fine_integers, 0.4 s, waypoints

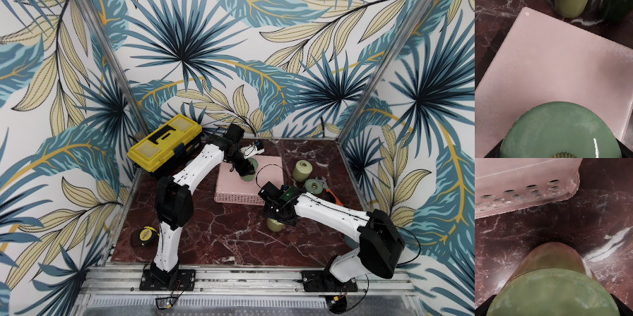R 224 -124 73, 20 -7 -98, -27 -96 1, 80. L 416 -3 173, 20 -55 -81, -94 -35 1, 79. Camera -97 59 880, 62 -1 -79, 0 -100 2
22365,-12408,7339,30586,-4150,3265,7974,41589,-294,17346,22153,-15302,7012,7929

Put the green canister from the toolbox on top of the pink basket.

23201,-12498,6732,30378,-4417,4057,3869,41785,-1688,16512,21516,-15316,7648,3877
